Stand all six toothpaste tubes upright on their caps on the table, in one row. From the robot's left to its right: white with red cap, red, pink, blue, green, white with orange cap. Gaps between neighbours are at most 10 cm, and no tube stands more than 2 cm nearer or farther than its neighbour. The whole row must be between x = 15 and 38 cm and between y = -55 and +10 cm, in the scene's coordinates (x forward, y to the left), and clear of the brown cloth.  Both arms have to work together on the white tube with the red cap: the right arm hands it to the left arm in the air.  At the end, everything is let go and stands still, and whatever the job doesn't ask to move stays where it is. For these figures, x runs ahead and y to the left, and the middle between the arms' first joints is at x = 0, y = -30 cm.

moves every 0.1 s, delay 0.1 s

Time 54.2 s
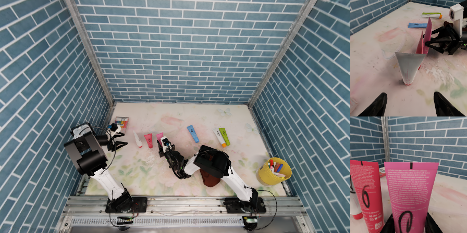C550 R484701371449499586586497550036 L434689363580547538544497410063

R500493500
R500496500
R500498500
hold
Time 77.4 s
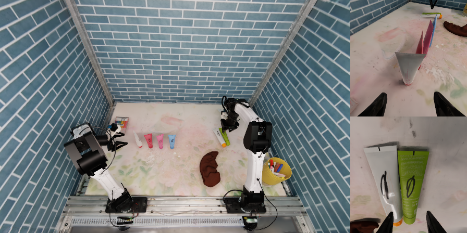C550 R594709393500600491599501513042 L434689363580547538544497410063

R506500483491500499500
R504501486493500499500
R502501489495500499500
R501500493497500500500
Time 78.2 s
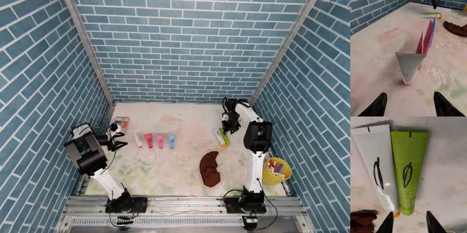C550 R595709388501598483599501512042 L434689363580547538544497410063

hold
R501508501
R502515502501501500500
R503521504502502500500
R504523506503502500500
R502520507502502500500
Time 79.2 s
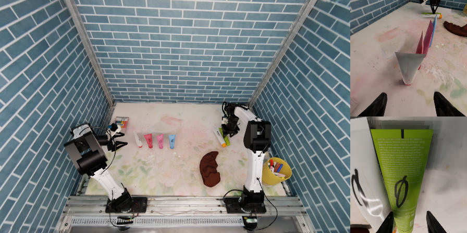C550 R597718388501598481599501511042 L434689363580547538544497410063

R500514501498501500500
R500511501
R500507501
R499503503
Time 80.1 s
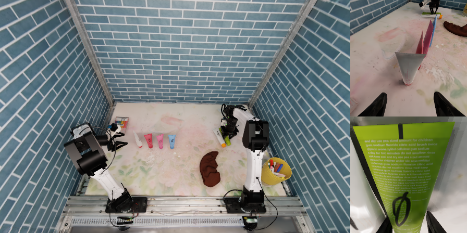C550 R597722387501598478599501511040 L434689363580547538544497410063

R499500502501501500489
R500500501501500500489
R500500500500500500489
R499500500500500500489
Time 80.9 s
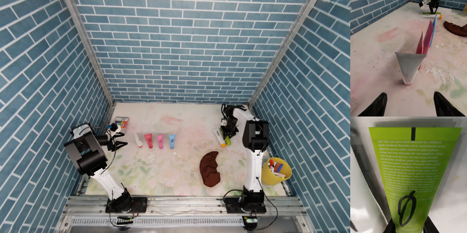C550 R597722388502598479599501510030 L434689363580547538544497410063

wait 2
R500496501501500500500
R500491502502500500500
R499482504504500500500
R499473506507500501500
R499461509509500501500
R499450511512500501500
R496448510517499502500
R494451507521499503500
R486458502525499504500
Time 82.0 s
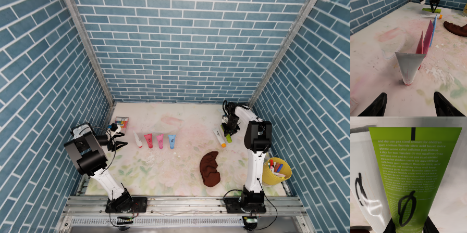C550 R597715389501599487600500510030 L434689363580547538544497410063

R479465502528499504500
R467469505531498505500
R456469509533498505500
R463472514528498505500
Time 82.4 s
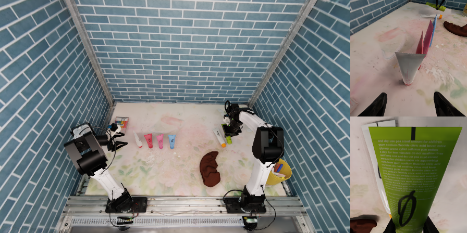C550 R592708383499600506599500511030 L434689363580547538544497410063

R463473516527500505500
R463474514527501505500
R464476508525501505500
R458473507526500505500
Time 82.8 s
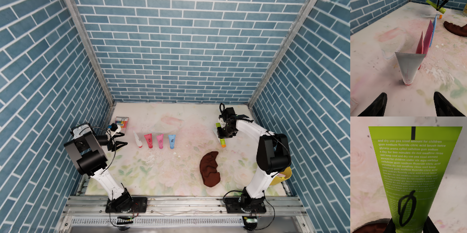C550 R579706379495597525599501514030 L434689363580547538544497410063

R458471511528501505500
R458472510528502504500
R456473509529502505500
R456472510529503505500
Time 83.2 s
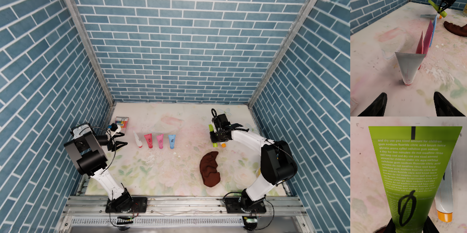C550 R566706376492591541598500517030 L434689363580547538544497410063

R456471510529504506500
R454469511530504507500
R454469511531504508500
R455468510530504508500
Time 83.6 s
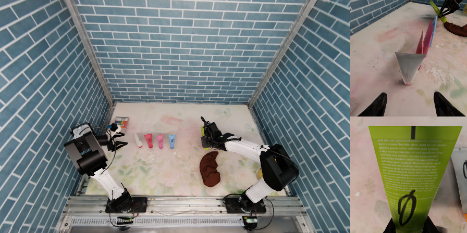C550 R552706372491582556598498520030 L434689363580547538544497410063

R455468511531505509500
R454468511532505510500
R459473511529505510500
R460478509529505510500
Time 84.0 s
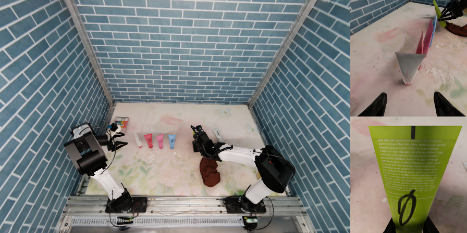C550 R540705370487570570598496522030 L434689363580547538544497410063

R462477510529505510500
R465475510528505510500
R469474510527505511500
R474472511526505511500
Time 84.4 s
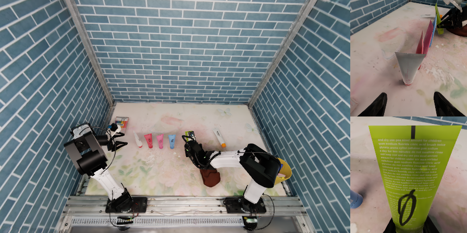C550 R529708368485556581597494522030 L434689363580547538544497410063

R478473510524504511500
R481473509522503510500
R484473508521503510500
R486474508520503509500
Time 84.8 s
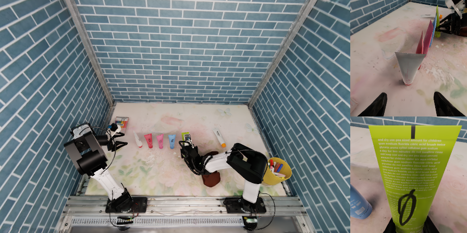C550 R523708369484543589598494521030 L434689363580547538544497410063

R488477506520502509500
R489477506518502509500
R491477506518502509500
R492477506518501509500
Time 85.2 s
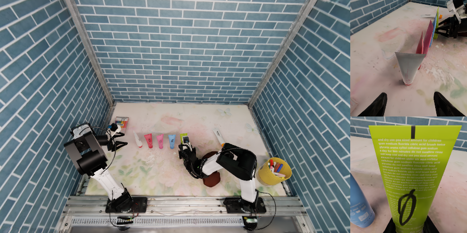C550 R521710370483531593598493520030 L434689363580547538544497410063

R494477504515501508500
R495477502511501507500
R496478501508501506500
R496478501507502506500
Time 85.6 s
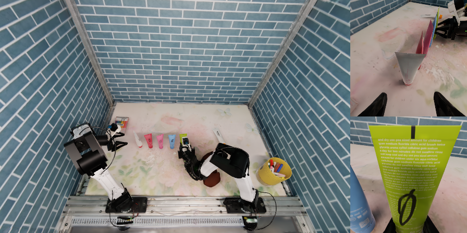C550 R520709371482523596598494520030 L434689363580547538544497410063

R497480500506502506500
R497481500506501506500
R496483501505501506500
R498486501504501505500
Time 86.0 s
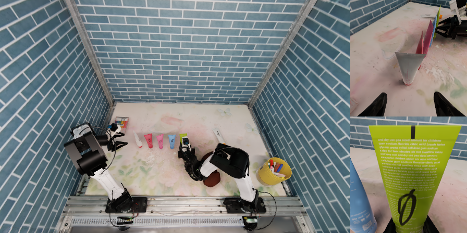C550 R519706371482519596598495519030 L434689363580547538544497410063

R498490501503501503500
R498493501
R498496501
R499497501
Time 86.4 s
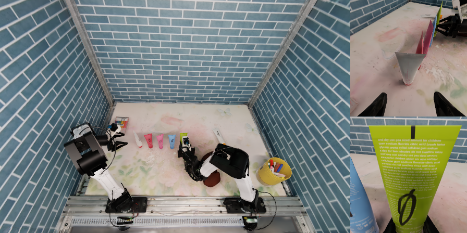C550 R519705371482517597598497518030 L434689363580547538544497410063

R498498501
R498499501
hold
hold
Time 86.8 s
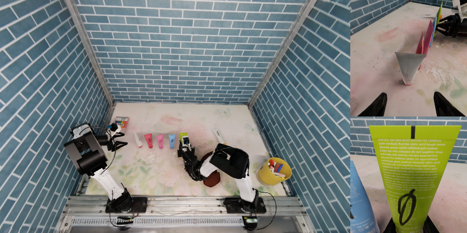C550 R519704371482516597598497518030 L434689363580547538544497410063

hold
hold
R501508500500499500509
R501516500501499500500
R501520500
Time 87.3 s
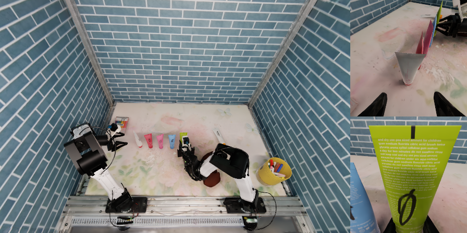C550 R519704371482515597598498518031 L434689363580547538544497410063

R501523500
R501516501
R500511501
R500509501
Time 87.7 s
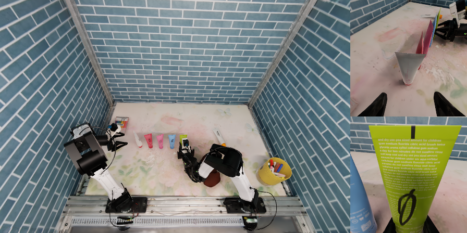C550 R519710371482515597598497518031 L434689363580547538544497410063

R500508501
R501508500
R501508500
R501507500500500499530
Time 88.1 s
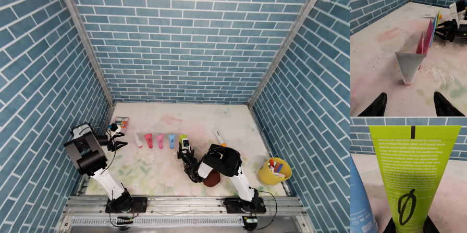C550 R519710371482514597598498518031 L434689363580547538544497410063

R501506500499500499530
R501505500499500499517
R502503500
R502501496498500498500
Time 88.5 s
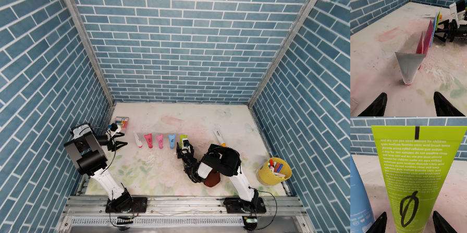C550 R519710371482513597598499518060 L434689363580547538544497410063

R503499493497500498500
R504496486495500497500
R506492480493500497500
R508487474491500497500
R510487471489501497500
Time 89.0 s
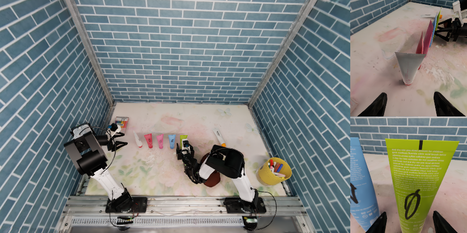C550 R518706367480517597598499520060 L434689363580547538544497410063

R515493473484501495500
R519499477480501493500
R529506483475501490500
R536511486470500488500
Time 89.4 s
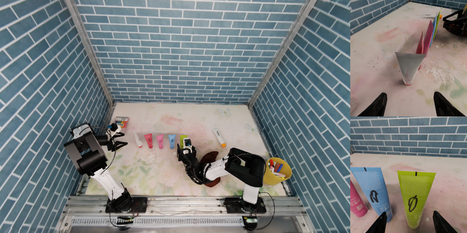C550 R519698361479525594598503521060 L434689363580547538544497410063

R544515492468500487500
R551515498466500487500
R541519496473499489500
R540521495474498490500
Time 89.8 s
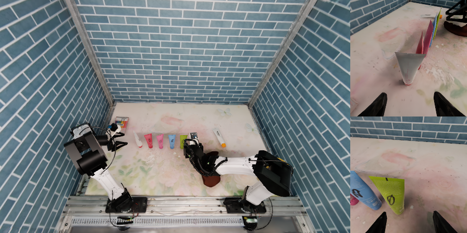C550 R530695363482548586598502519060 L434689363580547538544497410063

R540521497474497490500
R538514499476497492500
R541507504478497494500
R540507503478496494500
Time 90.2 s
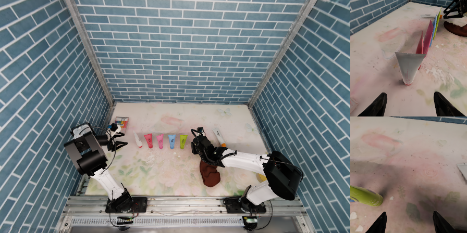C550 R543698367487568573598500517060 L434689363580547538544497410063

R540508502477495494500
R541509504477495494500
R540510503476494495500
R539514502475494494500
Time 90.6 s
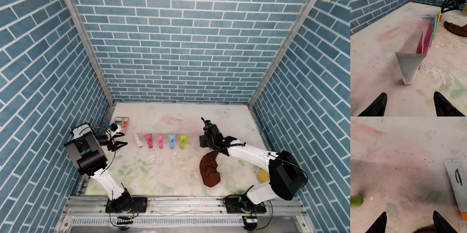C550 R554697373489578562599500517060 L434689363580547538544497410063

R539518502473494494500
R538519500473494494500
R535518499474495495500
R535518498473495495500
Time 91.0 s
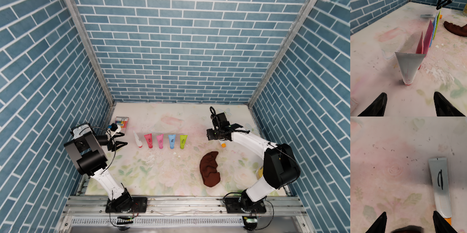C550 R567699381493588546598499517060 L434689363580547538544497410063

R534517497472495496500
R530516495473496496500
R526516490474497497500
R521515485474497497500
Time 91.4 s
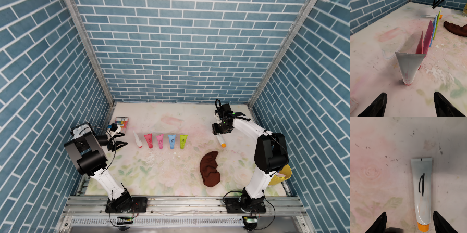C550 R579702389497596527598498518060 L434689363580547538544497410063

R518513484476497498500
R515512483478498498500
R511509480481498499500
R510509480482499499500
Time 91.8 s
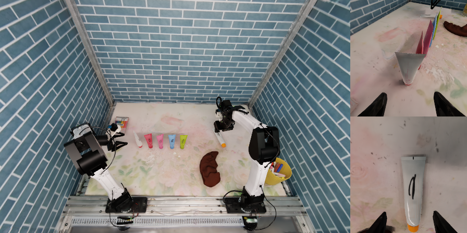C550 R582705392499599515598498520060 L434689363580547538544497410063

R508508481482499499500
R508509483481500499500
R509510483481500499500
R508508479483501499500
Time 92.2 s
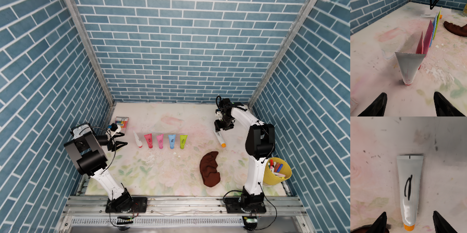C550 R584706393500600507598498521060 L434689363580547538544497410063

R507507478482501499500
R506507478481501498500
R505506480483501499500
R505506477485501499500
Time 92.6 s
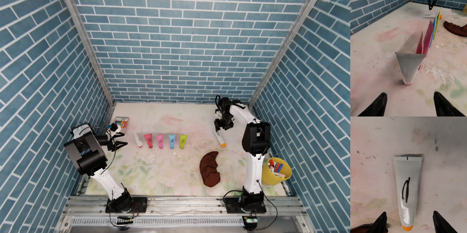C550 R584708395501600500598499521060 L434689363580547538544497410063

R506504474487501499500
R505501478489501499500
R505501480490501500500
R505501481491501500500
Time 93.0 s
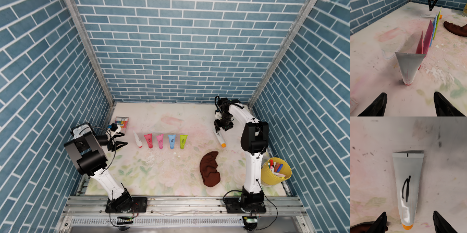C550 R585708393502600495598499521060 L434689363580547538544497410063

R504502483492501500500
R502502486493500500500
R500502490495500500500
R499502493496500500500
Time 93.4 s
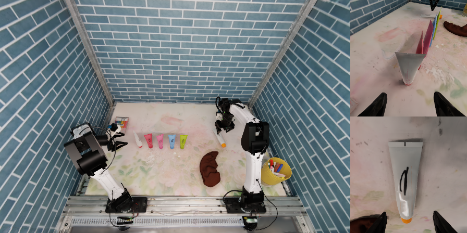C550 R586708390502599490598500520060 L434689363580547538544497410063

R499501497
hold
hold
R499499503
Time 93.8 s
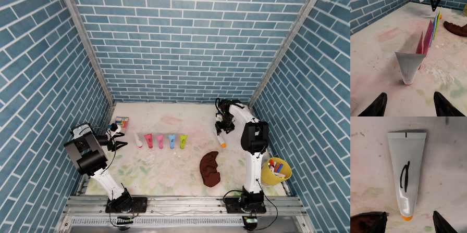C550 R586709388502599486598500520060 L434689363580547538544497410063

R499499503
hold
hold
hold
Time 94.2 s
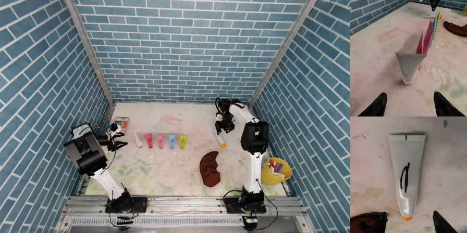C550 R586709389502599487598500520060 L434689363580547538544497410063

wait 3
R499507501
R498513502
R497521504499501500500
R497527503
R499529500496502499500
R499528497495501499500
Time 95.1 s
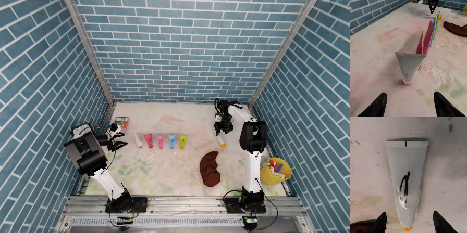C550 R586714390502599486598501520060 L434689363580547538544497410063

R500523495495501499500
R500520495496501499500
R500514496
R500511496
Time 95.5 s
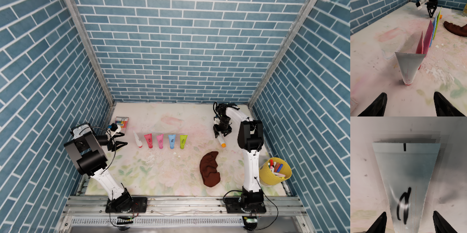C550 R586720390503598482598501519060 L434689363580547538544497410063

R500508495
R500507495
R500505496
R500504496
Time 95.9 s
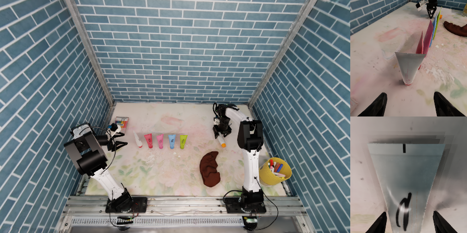C550 R586722390503598482598501519060 L434689363580547538544497410063

R500504496498500499494
R500504496498500499494
R500504496498500499489
R500503497499500499489
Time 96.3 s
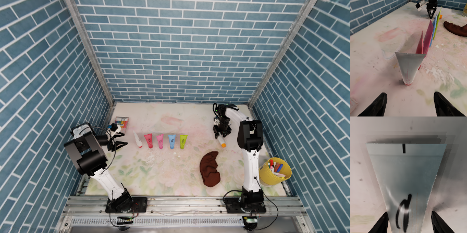C550 R586722389503598481598501519054 L434689363580547538544497410063

R500502498499500500489
R499500499500500500489
R500500499500500500489
R500500499500500499489
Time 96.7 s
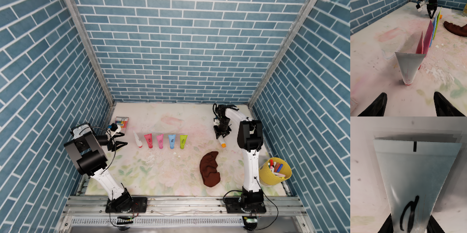C550 R586723389502598480598501518038 L434689363580547538544497410063

R500500499500500499489
R500500499500500500494
R500500500500499500494
R500500500500499500494
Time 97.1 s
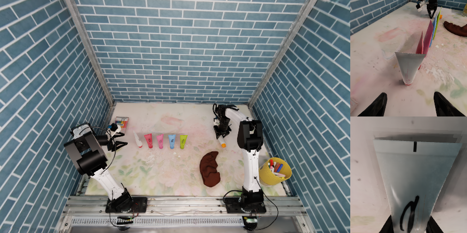C550 R585723389502598480598501518037 L434689363580547538544497410063

R500500500500499500504
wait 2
R500496501501500500500
R499491502502500500500
R499482504504500500500
R499473506506500501500
R498461508509500501500
R498450510512500502500
R496447510517500503500
R495450508521500504500
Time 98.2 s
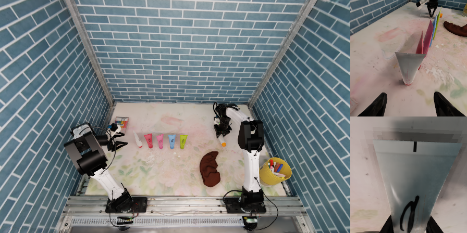C550 R585718390502599484598501518037 L434689363580547538544497410063

R490457504525500505500
R485462505529500506500
R478463508533500506500
R472462512535501507500
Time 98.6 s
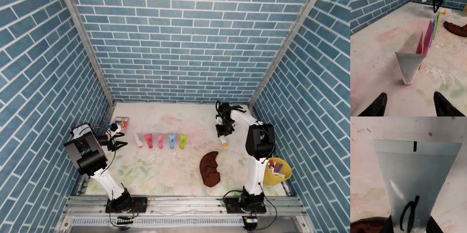C550 R583710383500600502598500520037 L434689363580547538544497410063

R466462514537501508500
R463462515538502508500
R461463513538503509500
R460461513538504509500
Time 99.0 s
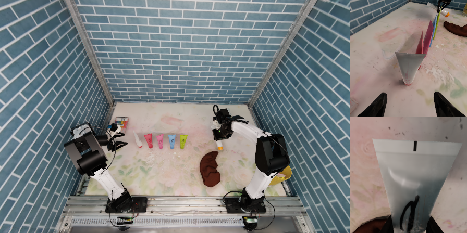C550 R574707378495597524597499523037 L434689363580547538544497410063

R458460514539504510500
R457459514540505510500
R456460514540505511500
R456459514540506512500
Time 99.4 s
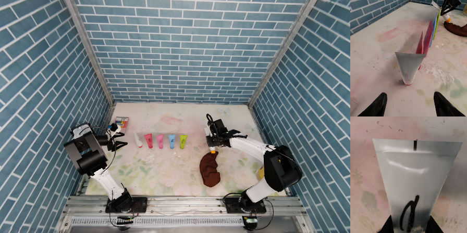C550 R561705371491588547597496525037 L434689363580547538544497410063

R458459516540506513500
R459458516540507515500
R472456520533507514500
R473455521533507515500
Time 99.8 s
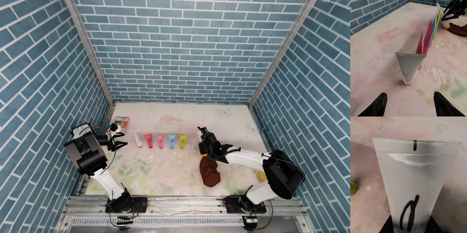C550 R550706367487573567596492527037 L434689363580547538544497410063

R474456521533507515500
R476462516530506514500
R477468515528505514500
R481466517528506514500
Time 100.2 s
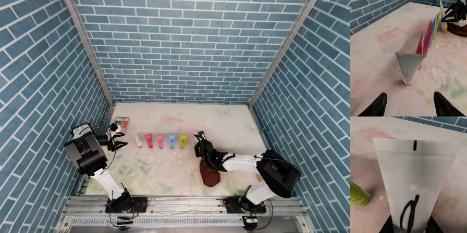C550 R543705367485557580597492524037 L434689363580547538544497410063

R482465517527505514500
R484465515523504513500
R486468514522503513500
R488471513522502512500
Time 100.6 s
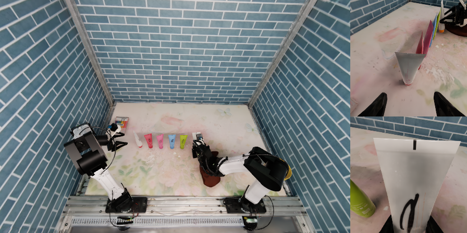C550 R540705368484543589597492521037 L434689363580547538544497410063

R488473511522502512500
R490475511520501511500
R491478510519501510500
R493478508515501509500
